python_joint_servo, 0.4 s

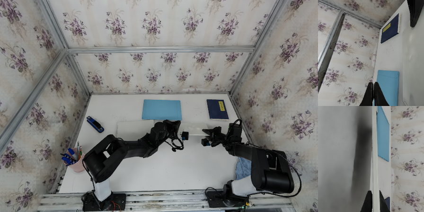R joints -11 86 27 19 -45 -102, 344 -244 84, 67 60 -44, 51 5 86, 5. L joints -48 104 51 43 -2 67, 349 -78 173, 69 -71 -16, -38 -16 -91, 0. Camera -129 56 882, 65 -3 -76, -3 -100 2
right.servo_j([-0.185, 1.493, 0.475, 0.336, -0.779, -1.776])
right.gripper.move(0.005)
left.servo_j([-0.841, 1.819, 0.897, 0.754, -0.039, 1.163])
left.gripper.move(0.000)

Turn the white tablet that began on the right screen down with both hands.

right.servo_j([-0.213, 1.471, 0.482, 0.381, -0.813, -1.738])
right.gripper.move(0.001)
left.servo_j([-0.829, 1.894, 0.852, 0.679, -0.096, 1.173])
